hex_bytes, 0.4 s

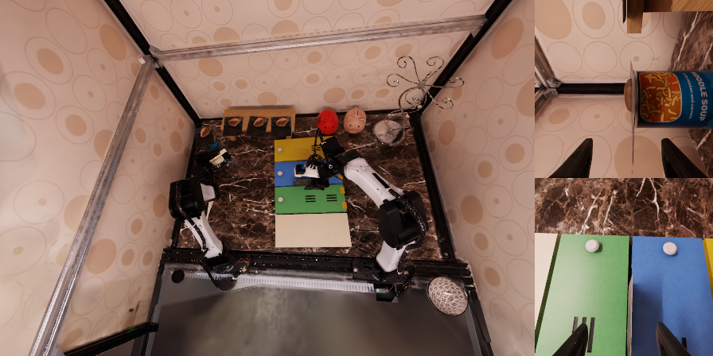R 47 844 329, -66 75 -3, -3 1 100, 61. L -418 843 524, -19 -2 98, -2 100 2, 61. Camera 962, -13 92 38, 99 14 0

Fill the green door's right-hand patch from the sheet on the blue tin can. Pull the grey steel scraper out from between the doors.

7D280488E80E7FF80269B7FB7F28AD7EB80A7FF696
